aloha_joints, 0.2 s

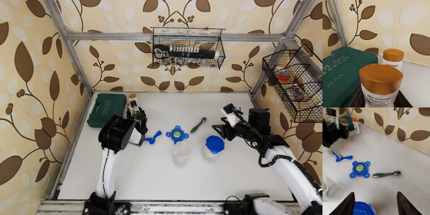R joints 5 63 48 -22 -29 -20, 320 -193 230, 66 55 -51, 64 -77 0, 61. L joints -19 132 58 66 -44 -3, 522 246 89, 90 41 -11, 41 -91 0, 41. Camera -134 67 885, 64 1 -77, 1 -100 0
[-0.335, 2.305, 1.005, 1.160, -0.768, -0.060, 0.43, 0.087, 1.101, 0.838, -0.380, -0.503, -0.354, 0.64]

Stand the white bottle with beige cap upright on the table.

[-0.335, 2.371, 1.015, 1.206, -0.768, -0.056, 0.31, 0.087, 1.101, 0.838, -0.380, -0.503, -0.354, 0.64]
